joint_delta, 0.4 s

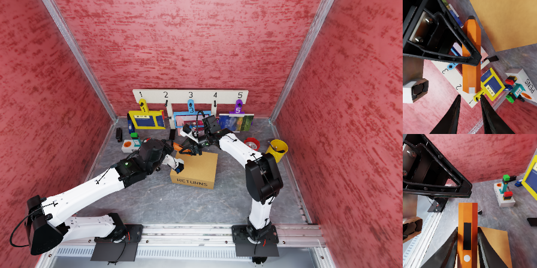R joints 27 105 83 -28 -63 -32, 317 29 224, -15 92 -37, 97 7 -23, 28. L joints -47 70 58 -18 -28 106, 313 85 268, 86 -24 -45, -23 61 -76, 35. Camera -125 -63 881, 63 0 -77, 1 -100 0

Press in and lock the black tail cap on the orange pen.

R500496491513520503472 L459440507394472439502
